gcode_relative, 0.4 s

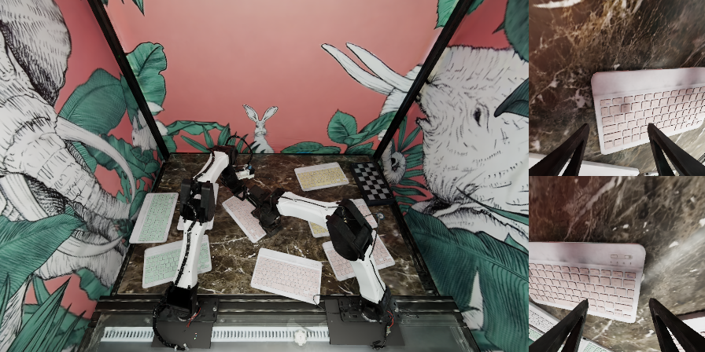R 301 48 38, 18 12 -98, -77 -61 -21, 79. L 456 171 37, -12 -24 -96, -76 -60 24, 77. Camera -132 60 869, 64 -1 -77, 0 -100 1

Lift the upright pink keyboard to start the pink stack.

T1 G91 G1 X0.2 Y-1.1 Z-12.2 A0.0 B0.1 C-0.6 S80.0
T2 G91 G1 X-2.6 Y-2.6 Z-12.4 A-0.5 B-0.1 C-0.3 S77.7
